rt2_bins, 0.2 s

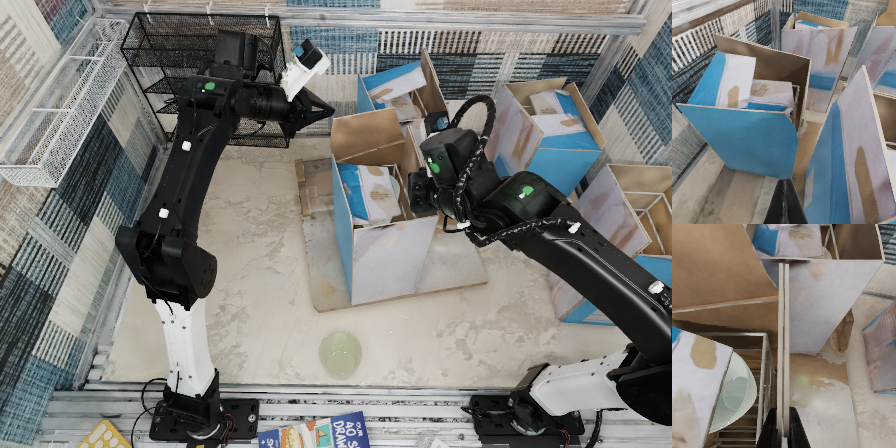R 329 -107 311, 78 15 -61, 18 -98 0, 6. L 454 61 357, 31 -85 -43, -93 -36 2, 0. Camera -138 40 861, 56 1 -83, -1 -100 -2

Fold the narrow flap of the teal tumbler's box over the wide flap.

0 128 128 128 128 128 128 255 122 116 128 124 124 122 255
